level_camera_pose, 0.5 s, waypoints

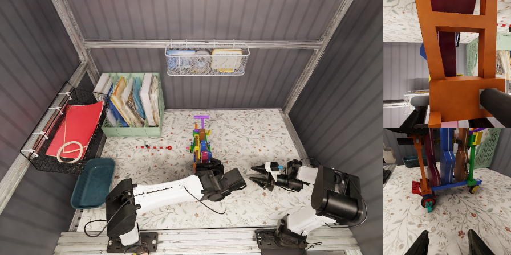R 282 786 359, -94 15 32, 32 0 95, 46. L 55 672 362, -13 45 88, -99 -3 -13, 47. Camera 894, 0 78 63, 100 0 0
R571697340406515532532500595046 L514668341487545588401497487047

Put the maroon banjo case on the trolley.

R571697340406515532532501595046 L512662338486544589401499485047
